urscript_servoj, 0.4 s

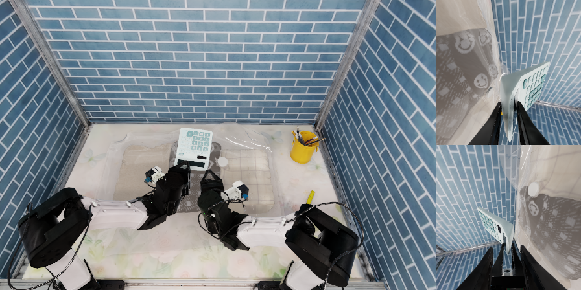R joints 58 87 34 38 47 104, 313 -51 186, 97 15 -18, -18 1 -98, 42. L joints -49 98 44 36 -37 -101, 370 32 173, 96 -18 -23, 23 -4 97, 23. Camera -143 -75 885, 65 -1 -76, 0 -100 1
servoj([1.0039, 1.5239, 0.5969, 0.6557, 0.8257, 1.8107]) # right
rq_move(138) # right
servoj([-0.8582, 1.7030, 0.7723, 0.6275, -0.6501, -1.7642]) # left
rq_move(190) # left

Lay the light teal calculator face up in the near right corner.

servoj([1.0028, 1.5165, 0.5962, 0.6485, 0.8218, 1.8052]) # right
rq_move(137) # right
servoj([-0.8563, 1.7030, 0.7770, 0.6223, -0.6465, -1.7637]) # left
rq_move(255) # left
